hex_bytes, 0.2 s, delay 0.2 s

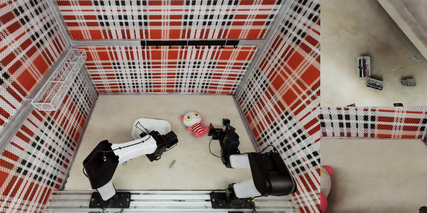R 358 770 492, 7 22 97, 100 -4 -6, 87. L -42 814 338, -19 94 27, 76 -4 65, 33. Camera 886, 0 77 64, 100 0 0

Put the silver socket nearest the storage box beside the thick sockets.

8008008008008008000007F87F68098037FF8099E7
